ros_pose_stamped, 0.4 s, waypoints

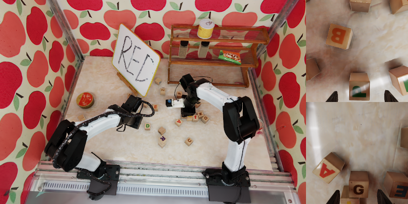R 320 -107 59, -1 17 -99, 100 2 -1, 48. L 256 156 57, 32 -11 -94, -34 -94 0, 55. Camera -149 27 955, 50 3 -86, 5 -100 -1
right_pose: {position: {x: 0.3204, y: -0.1069, z: 0.0592}, orientation: {x: -0.699, y: -0.710, z: -0.058, w: 0.062}}
right_gripper: {position: 0.0481}
left_pose: {position: {x: 0.2562, y: 0.1557, z: 0.0565}, orientation: {x: 0.970, y: -0.168, z: 0.172, w: 0.028}}
left_gripper: {position: 0.0549}

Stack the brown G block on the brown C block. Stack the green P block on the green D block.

right_pose: {position: {x: 0.3254, y: -0.1054, z: 0.0357}, orientation: {x: -0.706, y: -0.702, z: -0.072, w: 0.059}}
right_gripper: {position: 0.0475}
left_pose: {position: {x: 0.2613, y: 0.1509, z: 0.0351}, orientation: {x: 0.967, y: -0.177, z: 0.179, w: 0.035}}
left_gripper: {position: 0.0555}
